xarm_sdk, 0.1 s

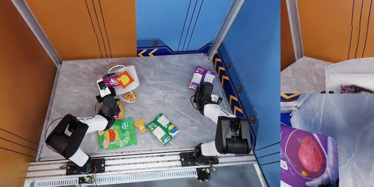R 377 -382 92, 73 -29 -62, -57 24 -79, 3. L 385 207 217, 90 43 5, 43 -90 0, 3. Camera -125 19 954, 51 -3 -86, -7 -100 -1
right.set_servo_cartesian([377.2, -382.0, 91.8, -128.2, 0.5, -112.0])
right.set_gripper_position(30)
left.set_servo_cartesian([384.9, 206.7, 216.6, -0.6, -87.4, -154.1])
left.set_gripper_position(26)

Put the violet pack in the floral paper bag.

right.set_servo_cartesian([374.6, -369.6, 98.3, -129.1, 0.3, -110.1])
right.set_gripper_position(11)
left.set_servo_cartesian([384.9, 206.8, 216.6, -0.9, -87.4, -153.7])
left.set_gripper_position(0)
